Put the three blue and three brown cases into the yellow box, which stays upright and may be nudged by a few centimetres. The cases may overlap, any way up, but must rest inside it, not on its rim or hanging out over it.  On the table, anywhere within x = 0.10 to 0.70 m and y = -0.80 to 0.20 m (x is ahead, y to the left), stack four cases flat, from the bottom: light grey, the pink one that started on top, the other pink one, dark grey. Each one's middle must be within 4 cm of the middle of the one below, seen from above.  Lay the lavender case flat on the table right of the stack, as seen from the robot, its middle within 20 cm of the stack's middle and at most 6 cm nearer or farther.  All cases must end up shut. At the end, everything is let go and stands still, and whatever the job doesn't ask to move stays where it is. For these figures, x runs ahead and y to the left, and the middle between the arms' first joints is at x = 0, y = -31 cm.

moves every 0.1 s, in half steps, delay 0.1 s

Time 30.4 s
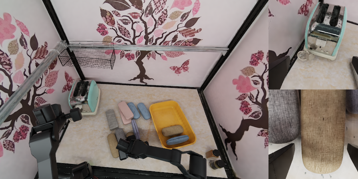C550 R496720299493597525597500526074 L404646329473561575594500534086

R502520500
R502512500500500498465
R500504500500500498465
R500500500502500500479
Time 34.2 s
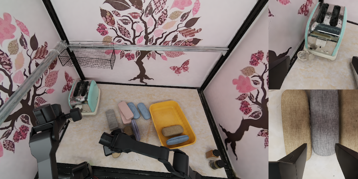C550 R472703304489595528593500536039 L404646329473561575594500534086

R435504509504490502500
R446504506504492502500
R462504505504494500500
R478504504
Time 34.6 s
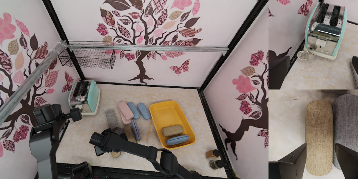C550 R461704305487595530591500541039 L404646329473561575594500534086

R492502503
hold
hold
hold
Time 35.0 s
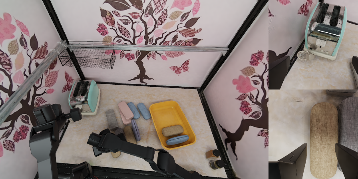C550 R459705305487595530591499541039 L404646329473561575594500534086

hold
R500510500500500500512
R500520500500500500512
R500528500500500500517
R498526502500500500509
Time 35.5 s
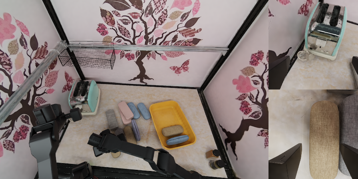C550 R460708305487595530591499541055 L404646329473561575594500534086

R498526502500502500518
R498526500500502500511
R500526500500500500510
R498524500
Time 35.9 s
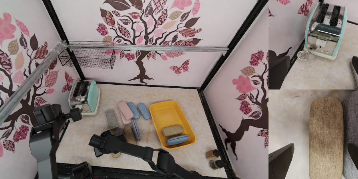C550 R459713306487595530591499541076 L404646329473561575594500534086

R498518500
R500514500
R494512496
R485506493
